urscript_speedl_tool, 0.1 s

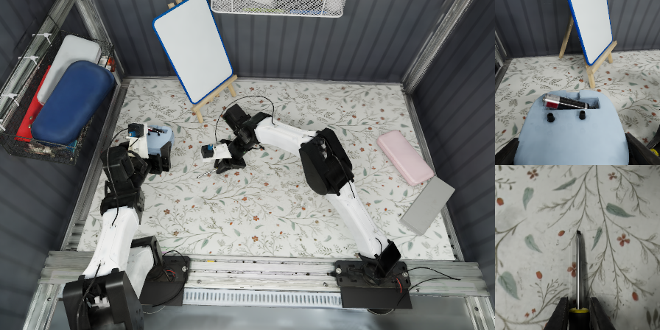R -88 867 496, -61 76 -22, -36 -2 93, 17. L -264 711 486, 13 32 94, 99 0 -13, 88. Camera 885, 1 86 51, 100 -1 0

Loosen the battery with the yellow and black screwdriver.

speedl(in_tool([0.002, 0.002, -0.006, -0.05, 0.02, 0.04]), a=5) # right
rq_move(172) # right
speedl(in_tool([0.000, 0.000, 0.000, 0.00, 0.00, 0.00]), a=5) # left
rq_move(126) # left
